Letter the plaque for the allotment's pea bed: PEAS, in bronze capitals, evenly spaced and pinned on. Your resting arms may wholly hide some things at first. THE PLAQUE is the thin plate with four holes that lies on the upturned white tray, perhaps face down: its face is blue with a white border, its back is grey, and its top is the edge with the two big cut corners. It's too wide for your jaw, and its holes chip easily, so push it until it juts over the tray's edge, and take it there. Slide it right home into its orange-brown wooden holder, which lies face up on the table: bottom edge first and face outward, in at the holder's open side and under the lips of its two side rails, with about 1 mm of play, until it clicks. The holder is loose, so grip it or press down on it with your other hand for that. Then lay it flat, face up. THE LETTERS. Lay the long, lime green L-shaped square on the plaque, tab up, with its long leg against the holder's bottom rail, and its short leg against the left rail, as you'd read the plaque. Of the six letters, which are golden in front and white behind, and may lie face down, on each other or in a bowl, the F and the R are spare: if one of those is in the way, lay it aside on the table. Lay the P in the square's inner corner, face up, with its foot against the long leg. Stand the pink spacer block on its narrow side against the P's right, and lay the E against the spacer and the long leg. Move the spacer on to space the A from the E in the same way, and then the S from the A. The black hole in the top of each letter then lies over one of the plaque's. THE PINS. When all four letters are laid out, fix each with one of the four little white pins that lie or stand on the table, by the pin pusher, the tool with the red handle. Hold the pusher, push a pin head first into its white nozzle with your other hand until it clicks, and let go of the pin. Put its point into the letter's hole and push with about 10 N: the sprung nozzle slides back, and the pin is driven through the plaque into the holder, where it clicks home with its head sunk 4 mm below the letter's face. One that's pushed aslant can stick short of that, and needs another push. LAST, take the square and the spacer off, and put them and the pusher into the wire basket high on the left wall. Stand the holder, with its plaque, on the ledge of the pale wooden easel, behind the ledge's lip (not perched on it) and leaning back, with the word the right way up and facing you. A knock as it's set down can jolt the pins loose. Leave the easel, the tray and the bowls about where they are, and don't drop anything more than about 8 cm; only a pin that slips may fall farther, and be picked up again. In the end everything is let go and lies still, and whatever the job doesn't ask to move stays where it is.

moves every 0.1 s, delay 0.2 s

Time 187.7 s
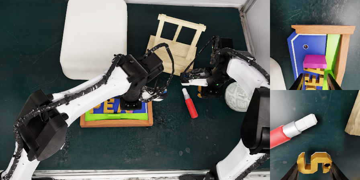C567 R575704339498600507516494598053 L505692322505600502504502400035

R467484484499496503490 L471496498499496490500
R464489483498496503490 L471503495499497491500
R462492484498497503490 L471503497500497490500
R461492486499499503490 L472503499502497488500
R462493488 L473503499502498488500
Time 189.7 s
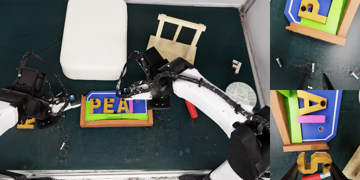C567 R524692322491599509499491600053 L447700312532594515531504405026

R483504510503500502490 L501506505505502494500
R484504511503501502490 L500506505504502495500
R484504510 L501506504503502495500
R483504509503500502490 L501505504503501495500
R485503509503500502490 L501505503503501495500
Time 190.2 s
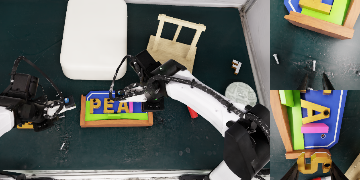C567 R520694321491599508498492600053 L444703312534592518533507406026

R487502510 L503504502502502496500
R490502511 L505502503502502496500
R491502511 L506500504502502496500
R491502511 L506500503501502496500
R491502510 L505501502501502497500
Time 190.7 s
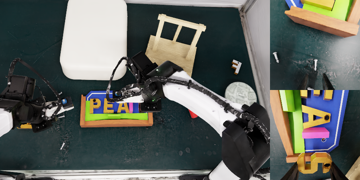C567 R518694321491599509498491600053 L443704312535591520533508406026

R493501509 L505501502501502497500
R496500505 L504501501500502497500
R498500503 L503502500
L501502499
L501502499
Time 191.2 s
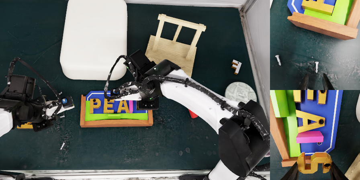C567 R516695323489599511499489599053 L444704313538590521532509406026

hold
hold
hold
R499505500498500498490 L500505500498501501500
R499511499497500497490 L500509500497502502500
R499517498495500496490 L500512501495503502500
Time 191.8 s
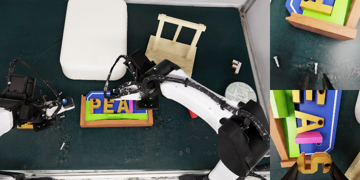C567 R516695323489599511499489599053 L444705312539590520531507405026

R501520496494500495490 L500510503496503502500
R502513498496500497490 L500504506499502501500
R501511498496500497490 L500500507500502501500
R501509498497500498490 L501499507
R501511497496500497490 L501500507500501501500
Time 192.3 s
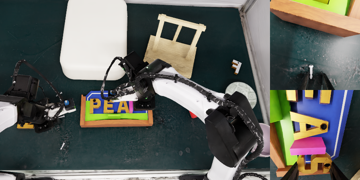C567 R515701324494600506498494600053 L444710311538592512529500404026

R502509496497500497490 L500499506
R501508496497500498490 L500498505
R501507496497500498490 L500498504
R501506497497500498490 L500498503
R501505497 L500498503
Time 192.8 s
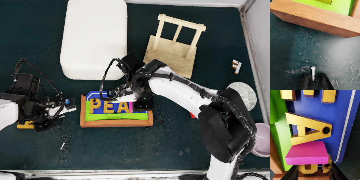C567 R514705324496600503498496600053 L444711312538592511528500404026

R502502496 L500498503
R501501494 L500498502
R501501493 L499499501
R500501492
R500501492 L499501499
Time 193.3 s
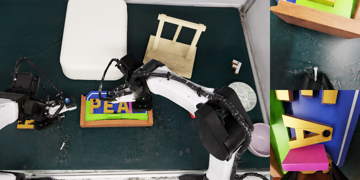C567 R514706324497600503498497600053 L444710313538592512528501404026

R502501493 L499501498
R503501494 L499501499
R504501495
R504501495
R504501495
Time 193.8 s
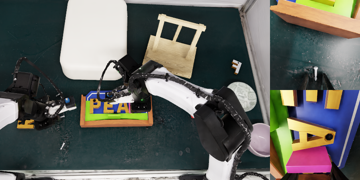C567 R513706323497600503498497600053 L444710313538592512528501404026

R504501495
R504501495
R504501495
R503501495
R503500496
R502500496
R502500496
R502500496
R502500497
R502500497
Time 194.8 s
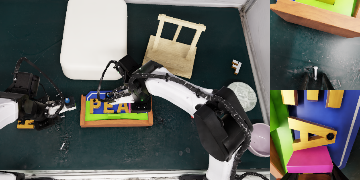C567 R513706322497600502498498600053 L444710313537592511528500404026

R502500497
R502500498
R501500498
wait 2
R500500499500500500514 L500500500500500500474
R500500499500500500511 L500500500500500500474
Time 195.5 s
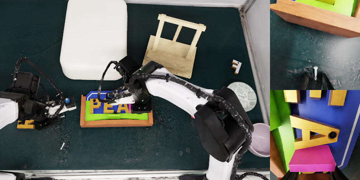C567 R514706322497600502498498600053 L444710313537592511528500404026

R500500500500500500510 L500500500500500500491
R496498505
R496498505
R496498505
R496492505503500503500
R496486505505500504500
R496475505507500506500
R497467504509500508500
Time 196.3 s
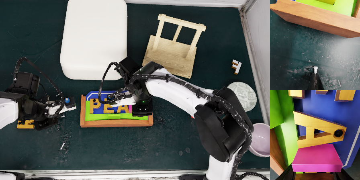C567 R515706321499600500498500600064 L444710313537592511528500404003

R502466505510506510488
R507470505510512512488
R513478507510517513493
R516483511511520515500
R518487515512522516500
